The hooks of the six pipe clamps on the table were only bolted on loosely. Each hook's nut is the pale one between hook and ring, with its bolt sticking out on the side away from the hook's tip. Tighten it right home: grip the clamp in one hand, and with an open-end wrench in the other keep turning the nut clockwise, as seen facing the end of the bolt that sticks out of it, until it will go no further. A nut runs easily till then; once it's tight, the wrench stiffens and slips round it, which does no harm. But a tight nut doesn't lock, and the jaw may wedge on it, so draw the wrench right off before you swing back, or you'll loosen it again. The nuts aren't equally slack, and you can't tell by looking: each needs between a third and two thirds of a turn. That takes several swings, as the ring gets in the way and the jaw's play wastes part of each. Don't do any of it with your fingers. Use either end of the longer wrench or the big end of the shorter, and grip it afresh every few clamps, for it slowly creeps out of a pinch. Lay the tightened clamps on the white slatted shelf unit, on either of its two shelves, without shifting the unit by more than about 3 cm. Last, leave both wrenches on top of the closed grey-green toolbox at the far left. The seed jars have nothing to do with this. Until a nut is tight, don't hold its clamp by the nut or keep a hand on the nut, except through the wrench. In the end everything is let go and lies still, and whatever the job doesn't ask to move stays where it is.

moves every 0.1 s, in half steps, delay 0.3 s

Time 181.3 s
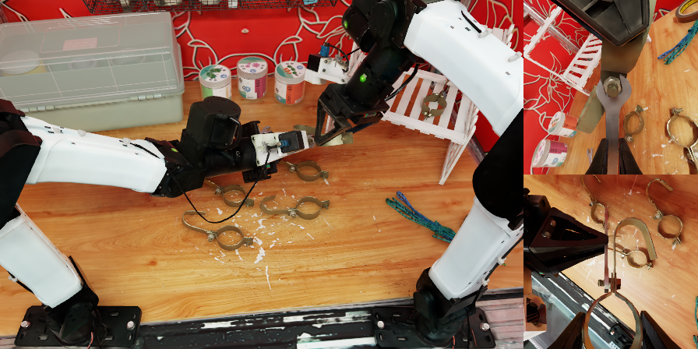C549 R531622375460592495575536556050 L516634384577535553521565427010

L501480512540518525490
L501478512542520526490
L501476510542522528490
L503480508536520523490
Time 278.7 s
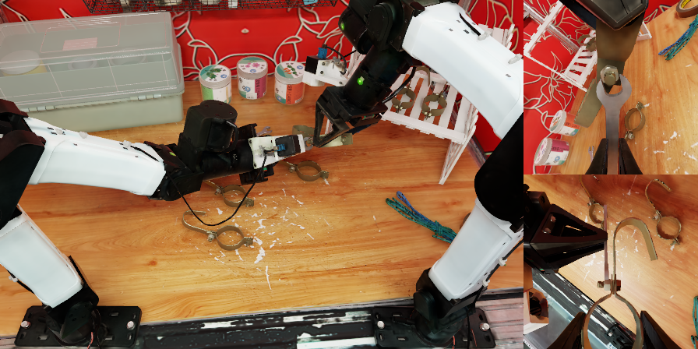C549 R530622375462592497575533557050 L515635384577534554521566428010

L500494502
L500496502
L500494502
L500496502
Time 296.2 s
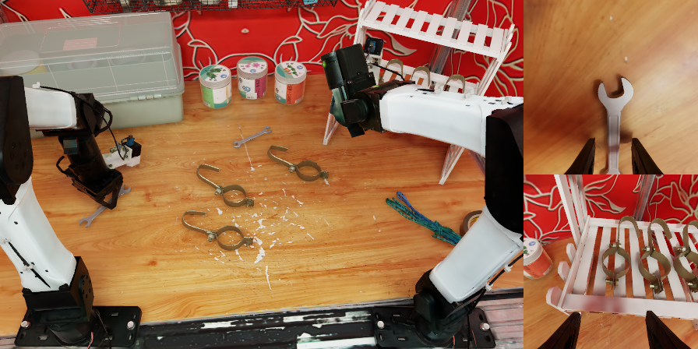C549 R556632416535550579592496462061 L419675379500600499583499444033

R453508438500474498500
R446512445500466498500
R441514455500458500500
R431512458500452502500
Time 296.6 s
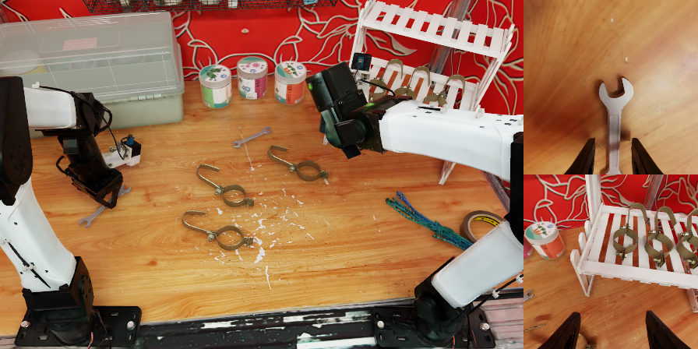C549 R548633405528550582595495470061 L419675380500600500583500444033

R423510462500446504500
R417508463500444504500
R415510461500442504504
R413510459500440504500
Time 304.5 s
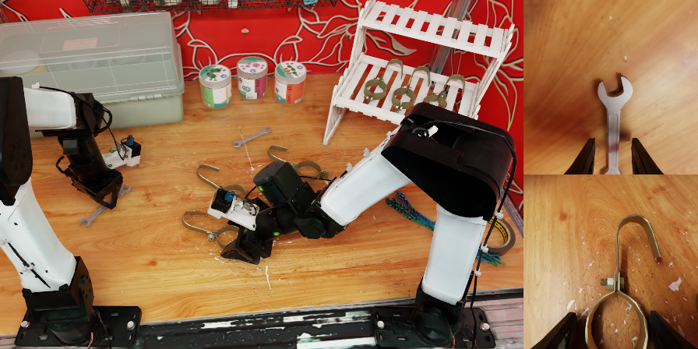C549 R485675357426566511515500599068 L419675379500600500583500444033

R502500502500500500460 L498508496
R500500500500500500460 L496508498
R500500500500500500460 L496508500
L496508504
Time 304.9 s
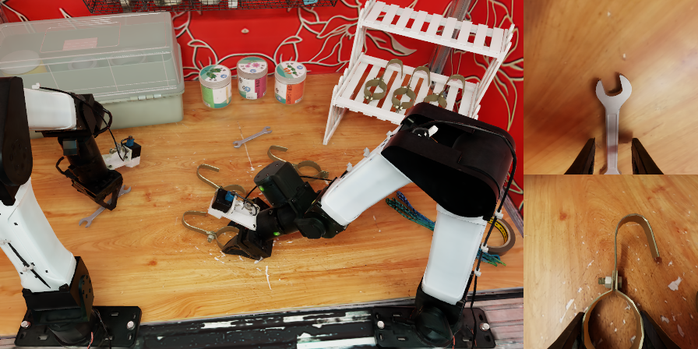C549 R485675357426566511515500599050 L419675379500600499583499444033

R500492500 L498506506504502500467
R500486500 L498506506504502502467
R506462502498502498490 L500506504502502500487
R514438505494504496490 L500506502502502500491
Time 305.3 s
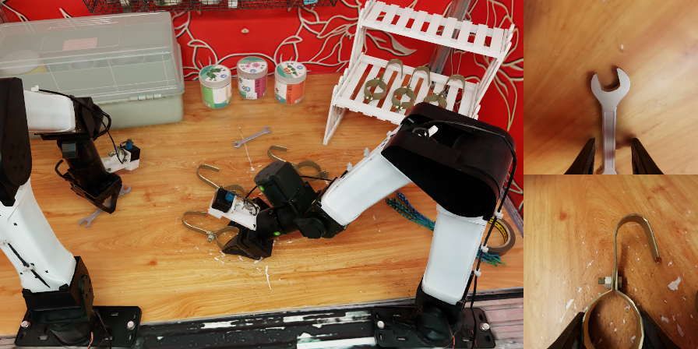C549 R485675357426566511515500599050 L418676378501600499583499444023

R523412510491510493490 L500506502502502500491
R525396516488514495490 L500506502502502500491
R529406514485514493490 L500506502
R543420510479518488490 L502502500
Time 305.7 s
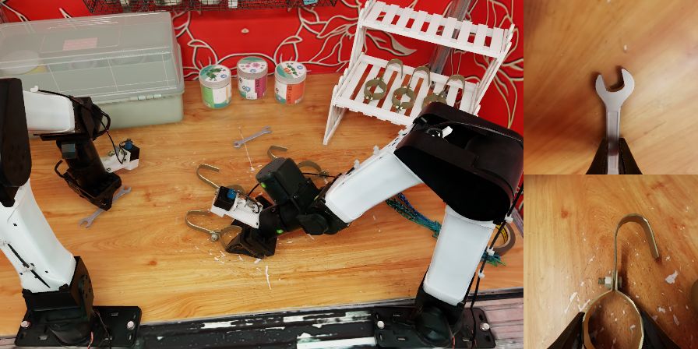C549 R487672357427568511516502599050 L418676378500600499583499444010

R553432508473520484490 L504498500
R560432505471522482490 L506494500502502500491
R567422510467526481490 L516474499506506498491
R577418510464530479490 L526456500512510497491
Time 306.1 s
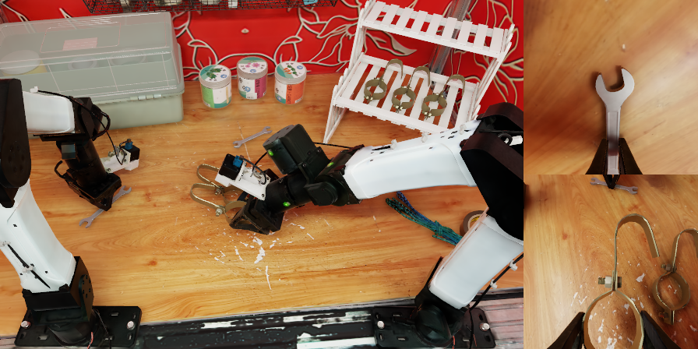C549 R491658361430570513524506597050 L418676378500600499583499444010

R589420511460532477490 L544430502521516494491
R596426506456534476490 L558412501525522490491
R598432498454534474490 L573402494529528486491
R599434494452534474490 L581402489529530484491
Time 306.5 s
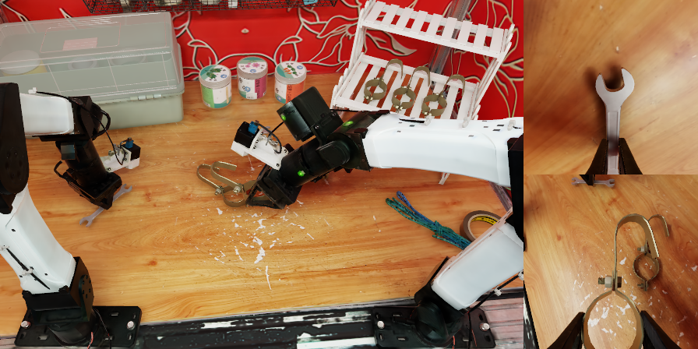C549 R500646367437577513538515591050 L420673378501600504581502442010

R597434492452534474490 L587400487531532485491
R597440492448534474490 L589402487531534485491
R586454485452528476490 L583408491531530485491
R574460478458524478490 L577412496531528485491
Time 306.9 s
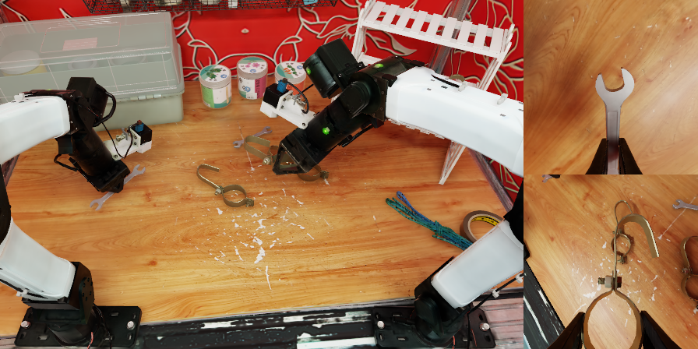C549 R514633373447584511556525579050 L430659378508597521572509432010

R557470469463516483490 L562422505529522486491
R543474469471512488490 L567426512531522486491
R534478475477510490490 L577426516537524485491
R524482476483508493490 L565434519533520487491
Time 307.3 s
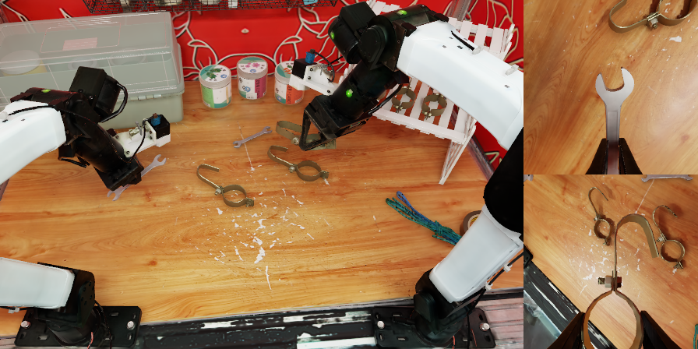C549 R525626377457590504570531564050 L442648375518593533560515422010

R514486479486506495490 L570440526537520485491
R510488481490504495490 L578452528540522483491
R505490484492502497490 L592456530546526482491
R505490488494502498490 L598454530550530482491
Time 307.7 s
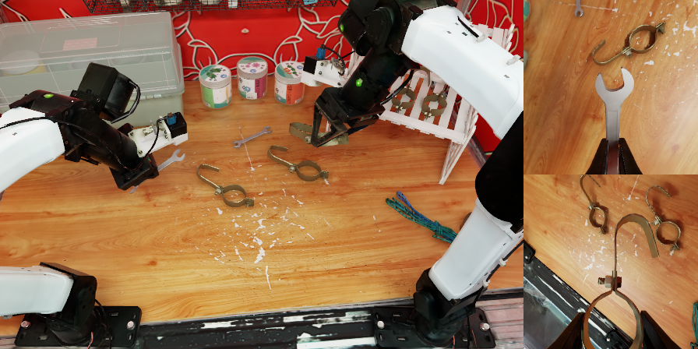C549 R530623376460592498574533558050 L452642374527587540549523416010

R505490488 L599446536554528480491
R503490490 L601440540558528479491
R503494492 L603436541560530477491
R502498496 L603434541560530477491
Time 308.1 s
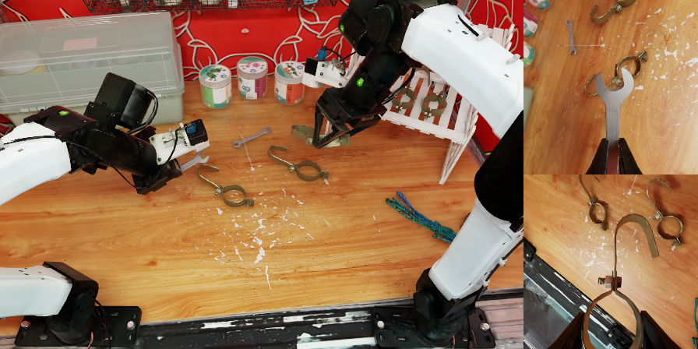C549 R530623375461592496575534557050 L465641374539580546537532413010

L605430543560530475491
L607430541560532475491
L607430537558530475491
L610426533558532475491
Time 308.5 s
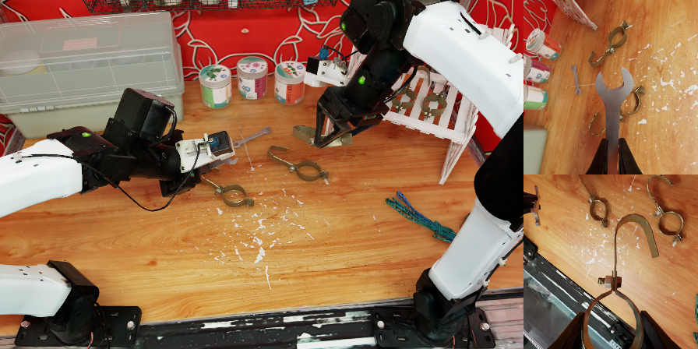C549 R531622374462592495576534556050 L479640375553566552524548415010

L606430531550528472491
L596438530542522473491
L570440526532514475491
L558448523524508476491
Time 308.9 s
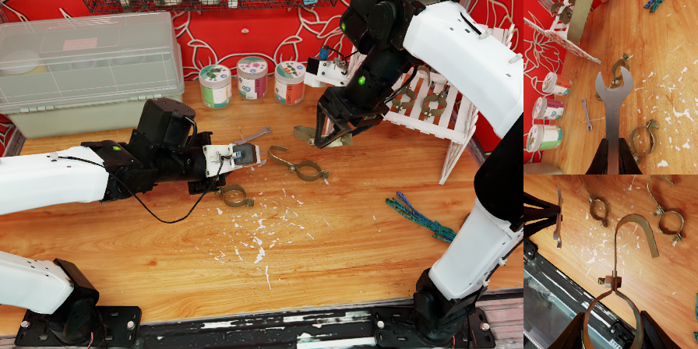C549 R531622374462592495576534556050 L493639378565553554513563423010

L552454522518504477490
L551464520514502479490
L541464517510500481490
L537456519510498481490
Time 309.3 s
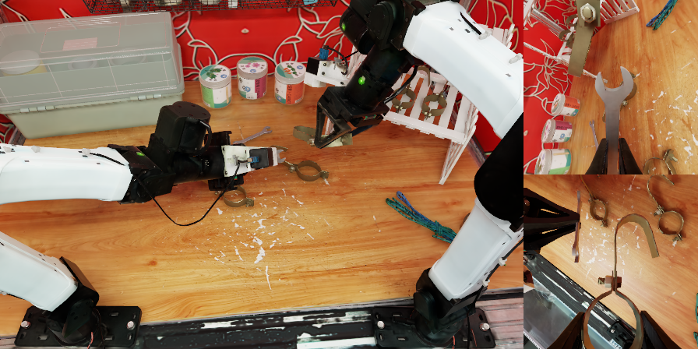C549 R531622374462592495576534556050 L501639381572544554511569429010

L534454521510496481490
L534458521508496481490
L534458523508496481490
L532452525510496481490
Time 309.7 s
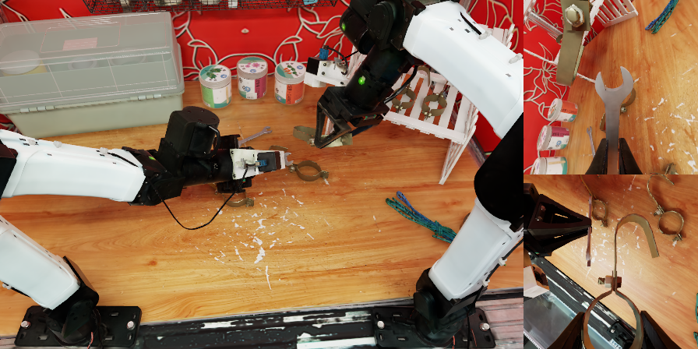C549 R531622374462592495576534556050 L505641382573543553511569429010

L534450525510496481490
L536448523510496481490
L534444523510496481490
L530440523512496481490
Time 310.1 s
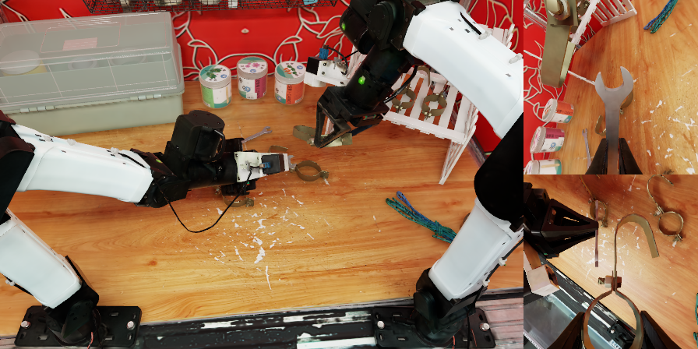C549 R531622374462592495576534556050 L506644382573544552511568427010

L526438522512496481490
L524440520511496483490
L524442520511496483490
L524442520511496483490
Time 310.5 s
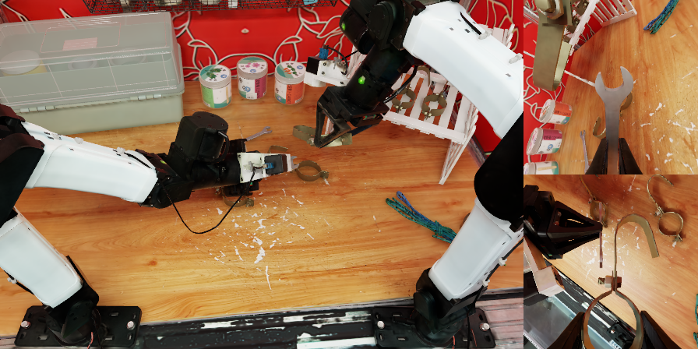C549 R531622374462592495576534556050 L508645382573544552512567427010

L521448518509496485490
L511468511507498491490
L504488504
hold
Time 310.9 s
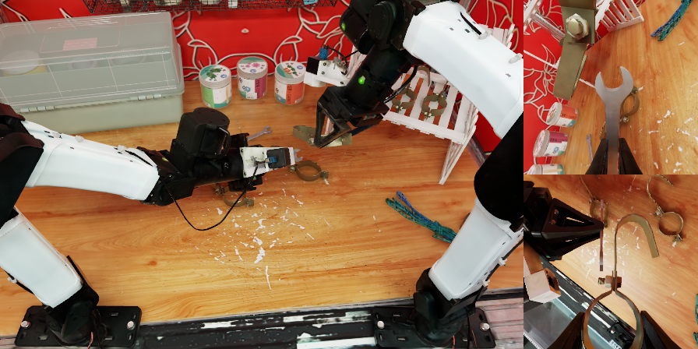C549 R531622374462592495576534556050 L509642384574540554515568429010

L500504498
L500504498
L500504498
hold
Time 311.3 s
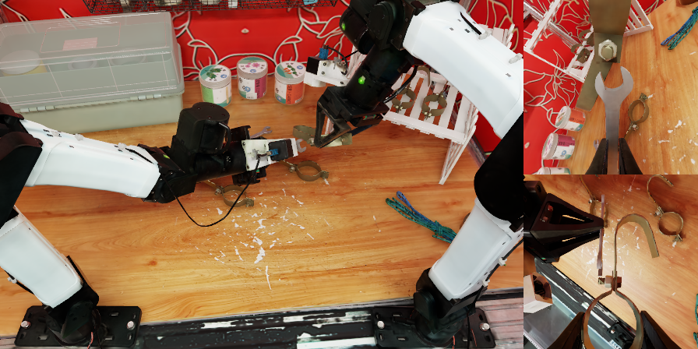C549 R531622374462592495576534556050 L511637385575535556519570431010

L498504500
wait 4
L500506496494500496490
L502510494489498491490
L507516487477494484490
L510520481468492475490
L512522475462490471490
L512526473460488469490
L512526473459486467490
L512520473461486467490
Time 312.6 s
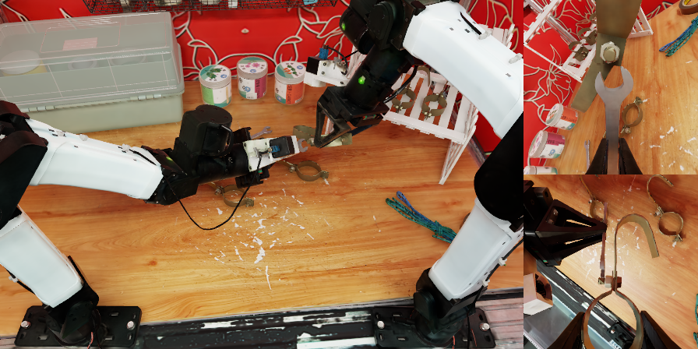C549 R531622374462592495576534556050 L512638385576535555524563426010

L505512482470488473490
L503508486474488478490
L503506488476486480490
L503512484473486482490
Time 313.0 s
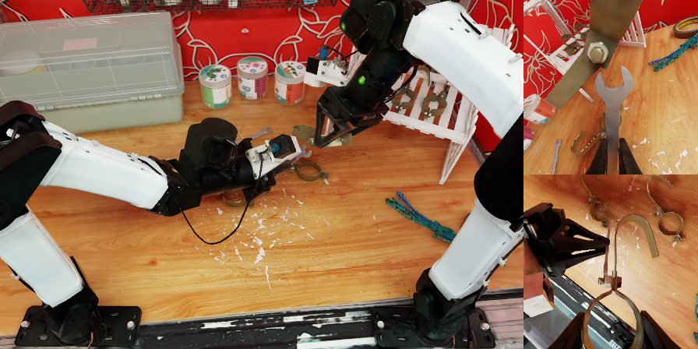C549 R531622374462592495576534556050 L515642380579534551536541417010

L501514486479490486490
L499514488479490486490
L501512490479488486490
L501512490481490488490
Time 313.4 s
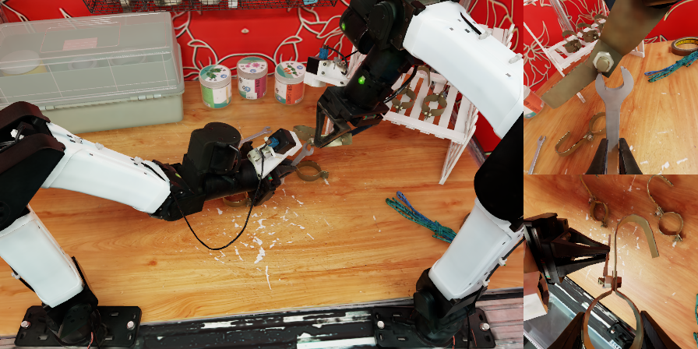C549 R531622374462592495576534556050 L517641378579533551544528415010

L499512492487492491490
L496510498490494495490
L494508498496496498490
L494508498
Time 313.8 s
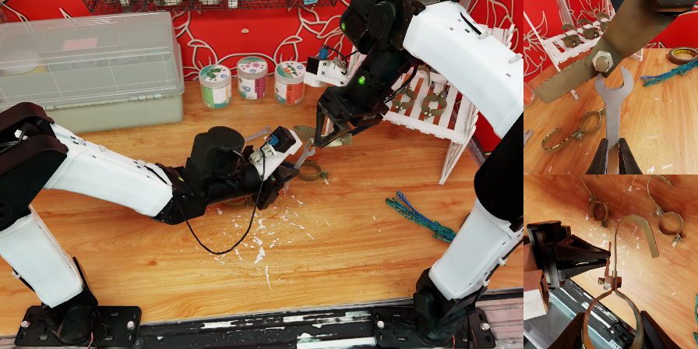C549 R531622374462592495576534556050 L518642376579533551549517414010

L494508498
L496508498
L496506498
hold
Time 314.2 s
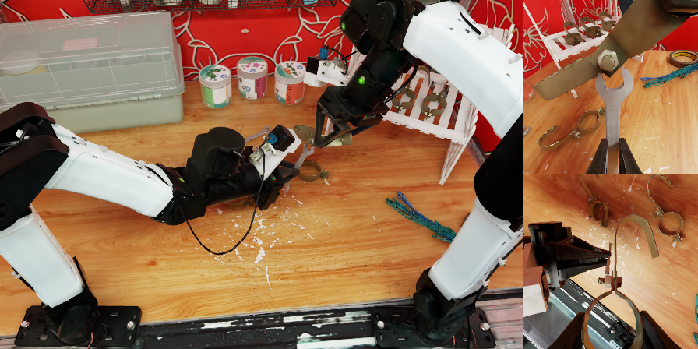C549 R531622374462592495576534556050 L518642376579533552550514415010

hold
hold
hold
L502492502
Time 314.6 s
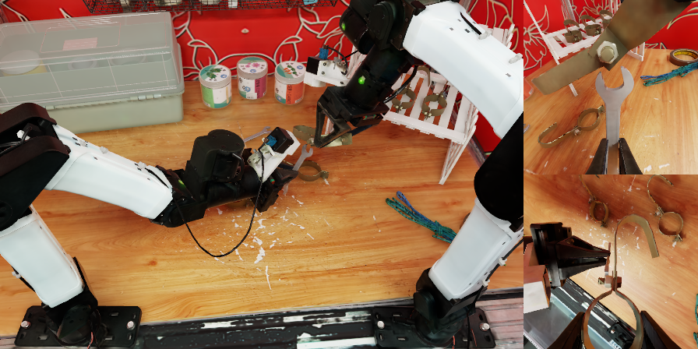C549 R531622374462592495576534556050 L518643376579533552551514415010

L504486504
L506484504
L505482506
L505480506496498498490
L505478506493496493490
L505478506489496489490
L505478506487494487490
L506478504496498496490
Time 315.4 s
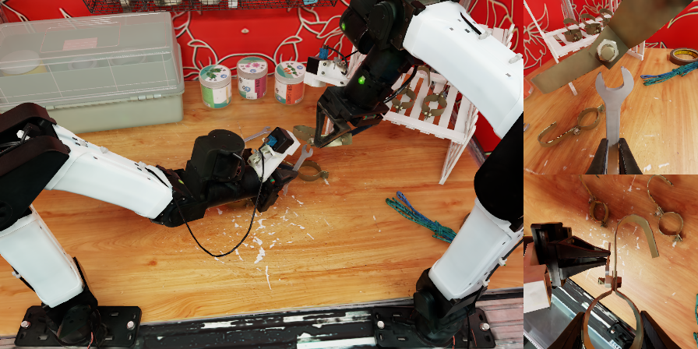C549 R531622374462592495576534556050 L518643376578534552551513415010

L506480504510504503490
L506480504519508510490
L506480504525510514490
L506480504514504505490
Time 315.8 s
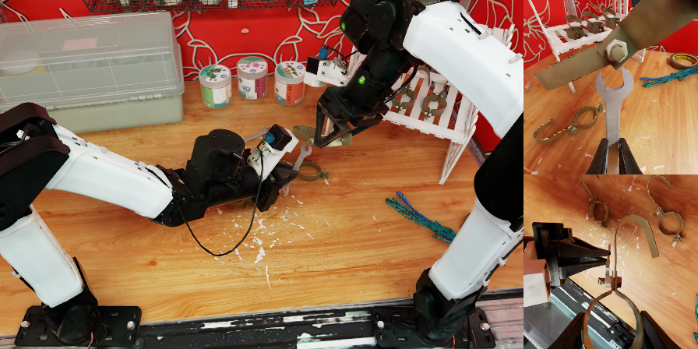C549 R531622374462592495576534556050 L518643376578534552553507416010

L505478506500500496490
L505478506489496489490
L505478506483494487490
L508476505493498493490
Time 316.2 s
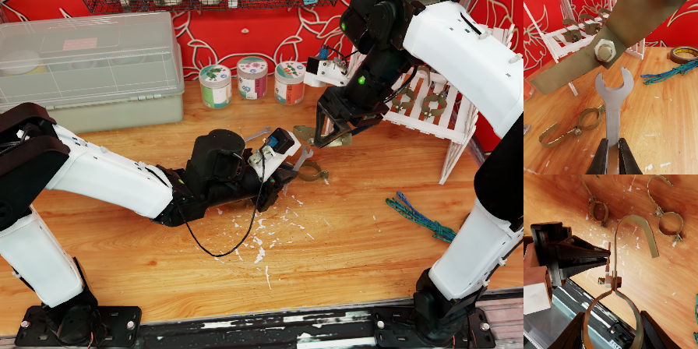C549 R531622374462592495576534556050 L518643376578534552550515415010

L507474507504502500490
L507474507508502503490
L505474506508502501490
L506476504506502500490
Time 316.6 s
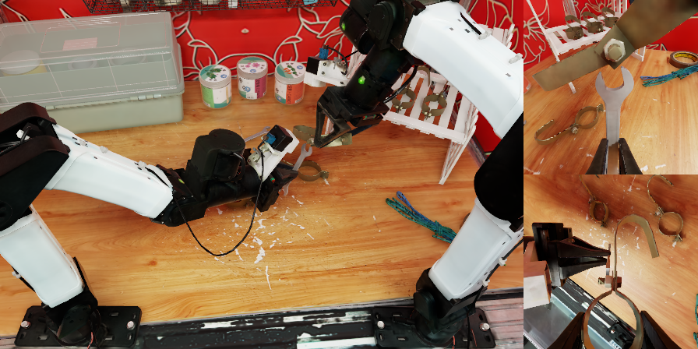C549 R531622374462592495576534556050 L518643376578534552552509415010

L504476504
L504476504
L503476506
L504478504
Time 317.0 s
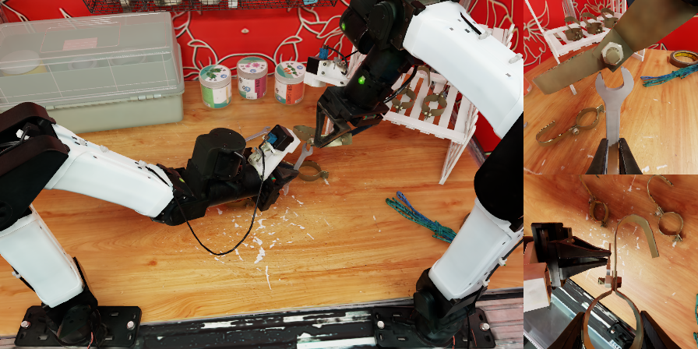C549 R531622374462592495576534556050 L518643376578534552552511415010

L504480502
L502488500
L502488502
L502488502
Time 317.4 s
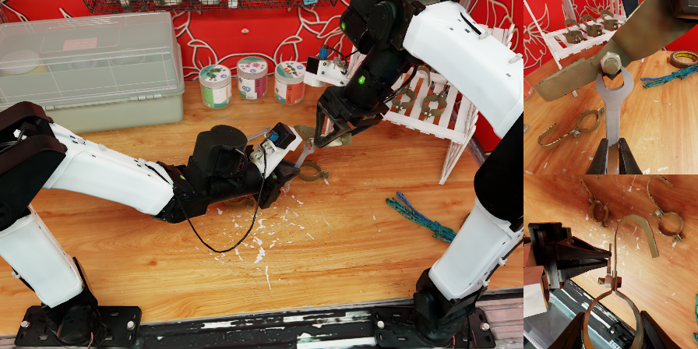C549 R531622374462592495576534556050 L519642377578534552551512415010

L502490502
L502490502
L502490502
L504490500
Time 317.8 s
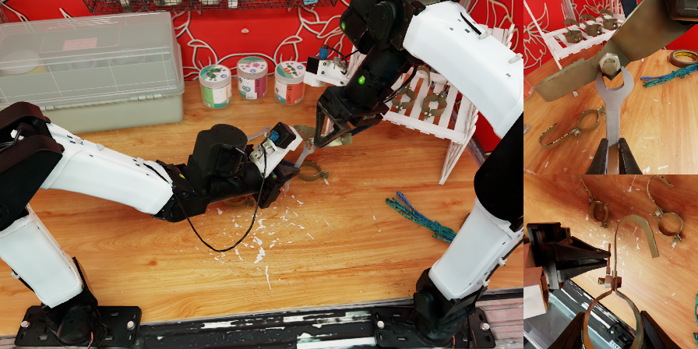C549 R531622374462592495576534556050 L518641377578535552551513415010

L504490500
L502490502
L502490504
L502490502
L504490500
L502492502
L498506500
L498510498
L498510498
L500508498
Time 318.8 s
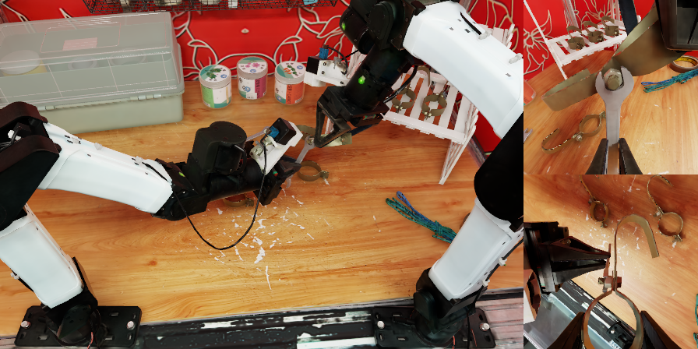C549 R531622374462592495576534556050 L519639377579532553552513415010

L500504500
L500500502502502504490
L500496506505502506490
L497494510517508513490
L493492517528512522490
L490488521538516527490
L490488523544518532490
L490486523546520532490
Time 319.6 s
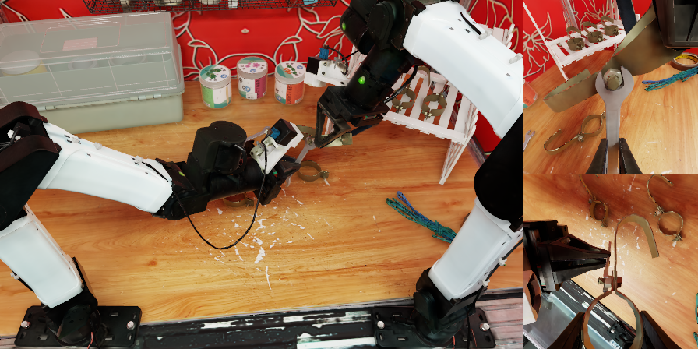C549 R531622374462592495576534555050 L519639378579532553550518415010

L490484521547520534490
L492482519547522534490
L492480519547520534490
L495478518547522534490
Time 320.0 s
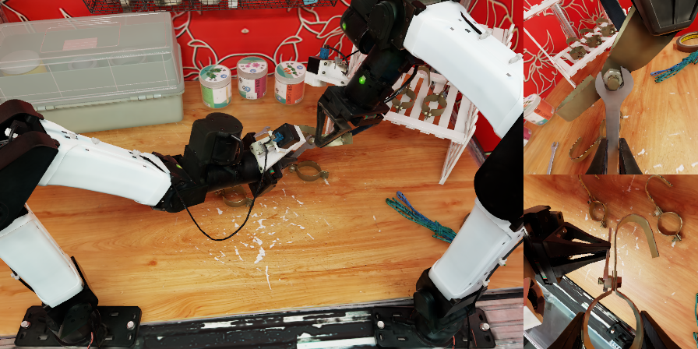C549 R531622374462592495576534555050 L517638381578532553541537417010

L497478516547522534490
L497476514547522534490
L499476512547522534490
L501474510547522534490
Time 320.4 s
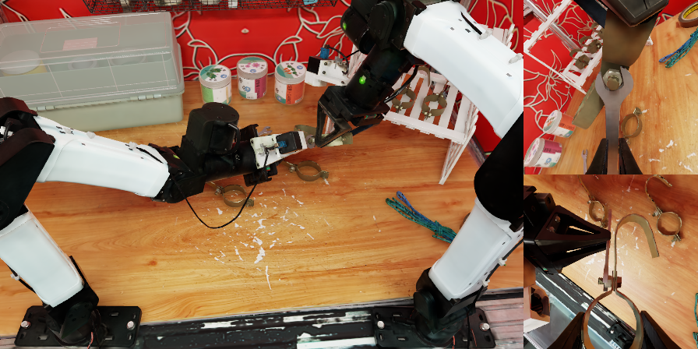C549 R531622374462592495576534555050 L516635385578532554524564427010

L501474508545524534490
L503474508545524534490
L503472506545524534490
L506472502545522534490
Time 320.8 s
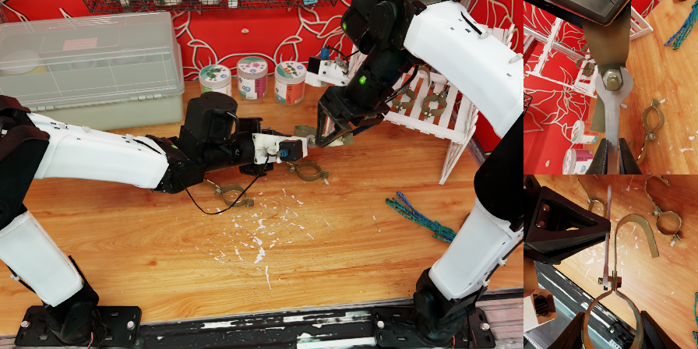C549 R531622374462592495576534555050 L515632388578532554506582443010

R496498500 L506474500545522534490
R496498500 L506474498545522534490
R496498502 L506474498543522534490
R496498502 L508474497543522534490
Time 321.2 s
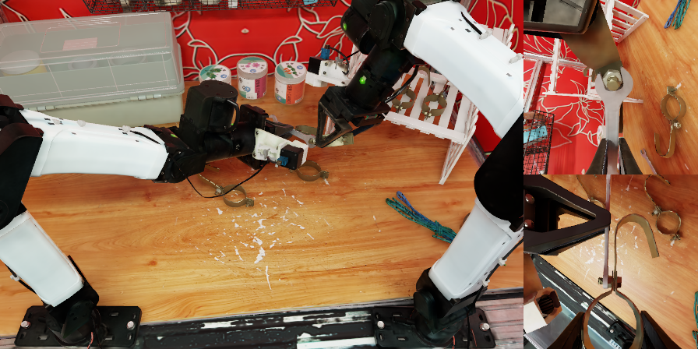C549 R531622374462593495576534555050 L516628390578532554488592463010

R496498502 L508474497543522534490
R496498502 L511476493543522534490
R496498502 L511476493543522536490
L509480493538520531490
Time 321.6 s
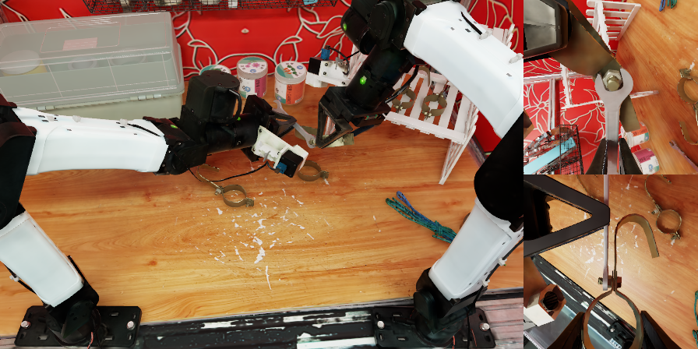C549 R531622374463593495576534555050 L517624391578531554471595487010

L507486491532518529490
R498500496 L502496494515510515490
R500500494 L496504498500504506490
R500500496 L492510503490500499490
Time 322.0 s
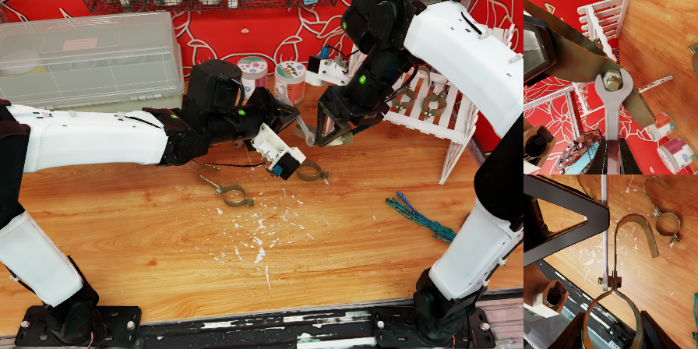C549 R531622375462592496576534555050 L518620391578531554457590510010

R500500496 L489512507484498497490
R500500496 L487512511484500497490
L483510517486500497490
L480510520490498499490
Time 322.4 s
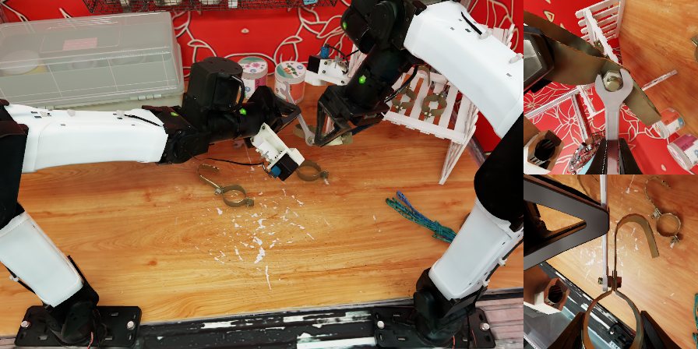C549 R531622375462592496576534555050 L518619391578531554455588516010

R504502496 L480508522490498501490
R506502495 L482508519492496501490
R508502495 L482508519492494501490
R510504497 L483512515488492499490
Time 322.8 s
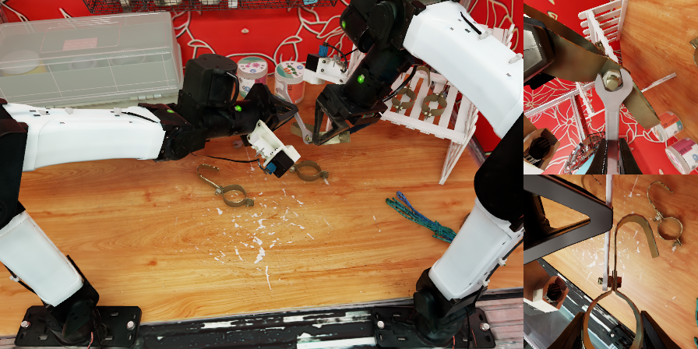C549 R530622375460591497575535556050 L517619392580530551457589514010

R506502502 L485516509484492497490
R503500510 L486528503473490490490
R501500512 L482538501463488485491
R499500512 L480552494453484480491
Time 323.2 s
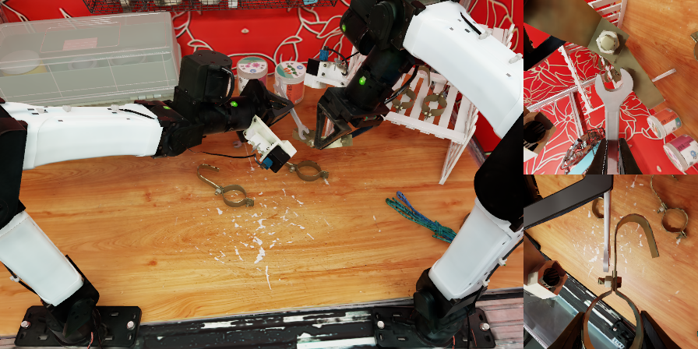C549 R531622372461592493576536555050 L515619394580530553458590512010

R499500510 L481566488446484477491
R499498510 L483570483442484475491
R500498506 L485566483442484473491
L488562481442482471490
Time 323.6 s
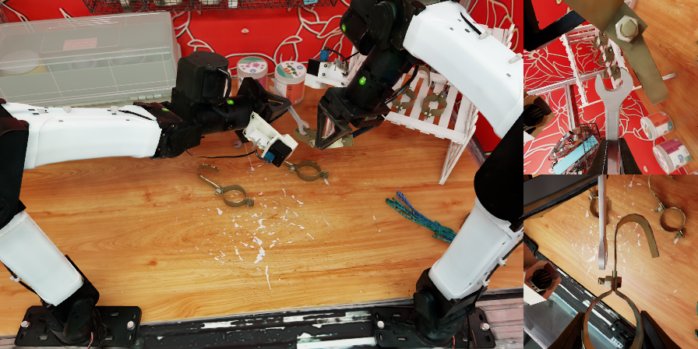C549 R531622373462592494576535555050 L514619395579529554466594500010

L490562479442482471490
L492562475442482471490
L494560475442482471490
L496552480453486480490
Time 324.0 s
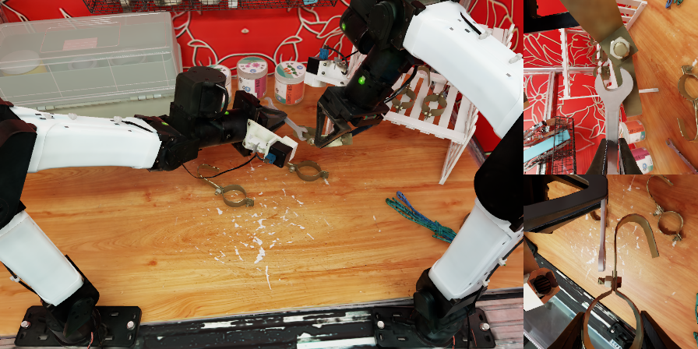C549 R531622374462592495576534555050 L512625394579529554481595476010

L498548480457488482490
L498548480459488487490
L496556480459488487490
L493554481464490493490
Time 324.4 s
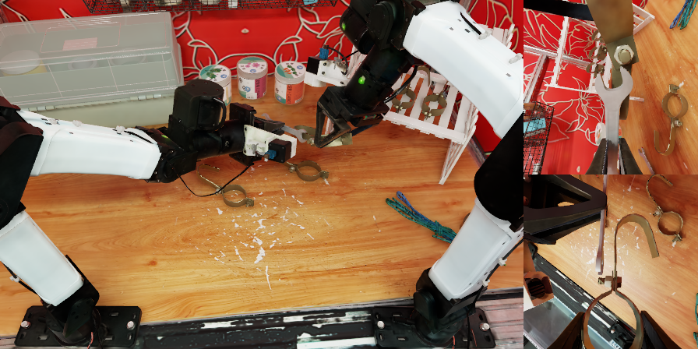C549 R531622374462592495576534555050 L512629392580528554498590456010

L495554484466490493490
L497554482464490493490
L500554480464490493490
L497554484470492498490
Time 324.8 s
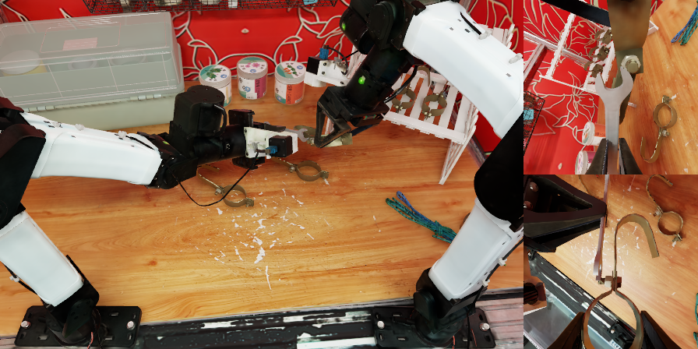C549 R531622374462592495576534555050 L513630390580527554508584446010

L497554488474494500490
L495554490480496504490
L493556491481496507490
L493558489483498509490
